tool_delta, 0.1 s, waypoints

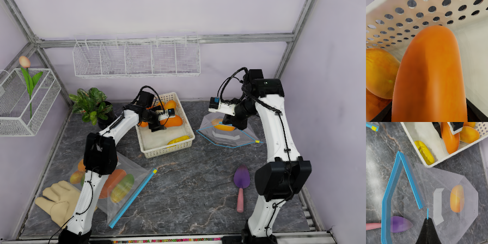R 158 612 499, -42 88 23, 22 -15 96, 1. L -111 836 691, 46 79 41, 16 38 -91, 74. Camera 875, 0 77 63, 100 1 0

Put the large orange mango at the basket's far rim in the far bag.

R500500500499500499499 L502499502501499500492
